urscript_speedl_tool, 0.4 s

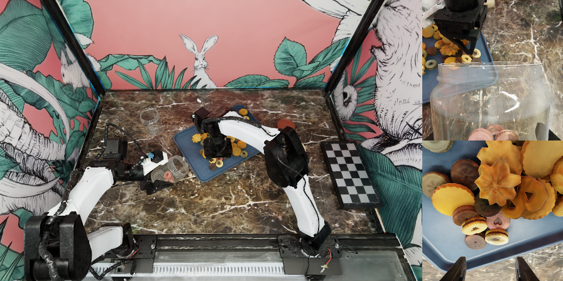R 13 811 455, 0 100 -1, 100 0 8, 48. L -164 742 356, 82 53 21, 26 -2 -97, 82. Camera 871, -1 83 55, 100 2 0

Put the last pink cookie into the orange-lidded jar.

speedl(in_tool([0.023, 0.002, 0.021, 0.01, 0.01, -0.01]), a=5) # right
rq_move(157) # right
speedl(in_tool([0.000, 0.000, 0.000, 0.00, 0.00, 0.00]), a=5) # left
rq_move(142) # left
